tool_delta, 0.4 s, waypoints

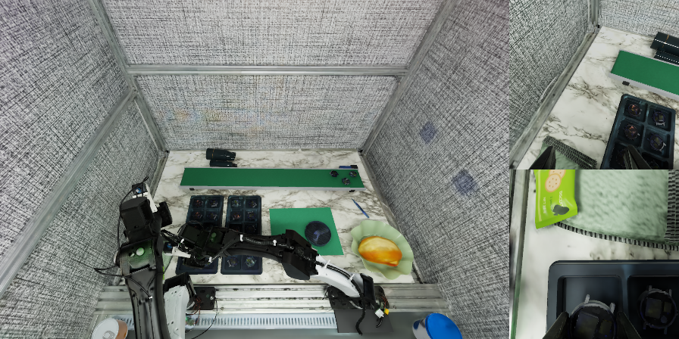R -248 837 257, -57 82 1, 0 -1 100, 36. L -326 618 348, -32 54 78, 92 0 38, 52. Camera 885, 0 77 64, 100 -1 0

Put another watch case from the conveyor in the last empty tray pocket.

R498496503503500499490 L500500499499500500499
